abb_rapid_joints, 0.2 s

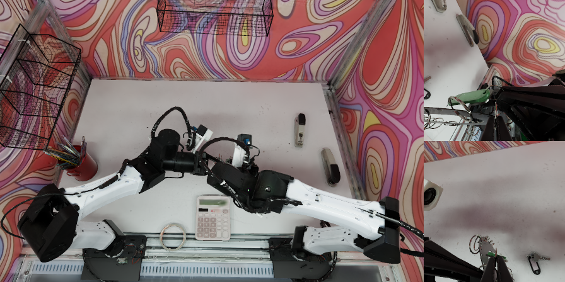R joints 71 72 64 -48 44 60, 210 -68 236, 78 14 -61, 2 -98 -20, 2. L joints -42 77 42 17 45 -53, 201 -39 222, 2 -97 -23, -38 -22 90, 2. Camera -123 -5 932, 50 0 -87, 1 -100 1
T_ROB_R: MoveAbsJ [70.8,71.8,64.4,-48.1,43.7,60.0], vmax, fine, tool0;
T_ROB_R: g_MoveTo 2.0;
T_ROB_L: MoveAbsJ [-41.8,77.4,42.0,16.9,44.9,-53.1], vmax, fine, tool0;
T_ROB_L: g_MoveTo 1.5;

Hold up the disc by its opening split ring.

T_ROB_R: MoveAbsJ [70.8,71.8,64.5,-48.4,45.1,60.3], vmax, fine, tool0;
T_ROB_R: g_MoveTo 0.0;
T_ROB_L: MoveAbsJ [-40.4,77.5,42.7,15.8,46.5,-52.6], vmax, fine, tool0;
T_ROB_L: g_MoveTo 0.0;
